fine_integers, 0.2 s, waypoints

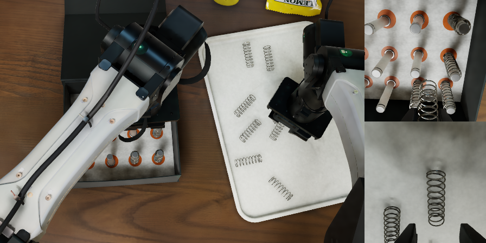R 365 -276 54, -6 2 -100, -56 -83 1, 30. L 348 -11 147, 2 -1 -100, 9 -100 1, 14. Camera 158 1 872, 24 -10 -96, 0 -99 11
36474,-27630,5371,-30011,9103,945,2965,34757,-1126,14739,31262,1461,318,1389

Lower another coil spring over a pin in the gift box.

36980,-27907,6465,-30174,8973,291,2954,34681,-882,14371,31402,1472,232,0
